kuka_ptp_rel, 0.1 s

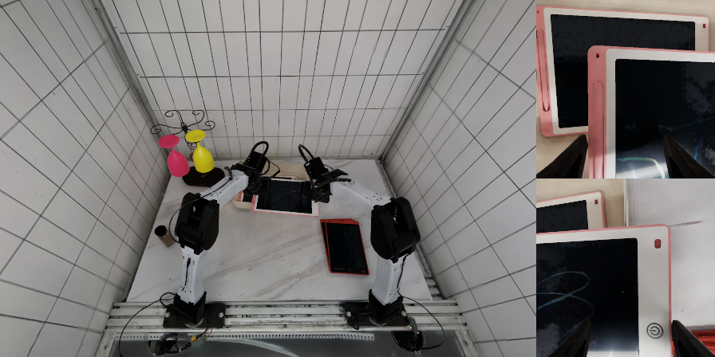R joints 24 112 87 -42 6 33, 428 -129 105, 40 7 -91, -14 -98 -13, 71. L joints -25 121 99 -44 -1 -23, 459 88 102, 37 -19 -91, -10 -98 16, 67. Camera -119 51 892, 63 0 -77, -1 -100 -1

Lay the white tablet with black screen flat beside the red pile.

R: PTP_REL {A1 -0.07, A2 0.03, A3 -0.72, A4 0.61, A5 0.33, A6 0.07}
R: GRIP(70.5)
L: PTP_REL {A1 0.14, A2 0.03, A3 -0.51, A4 0.52, A5 -0.48, A6 0.01}
L: GRIP(66.0)
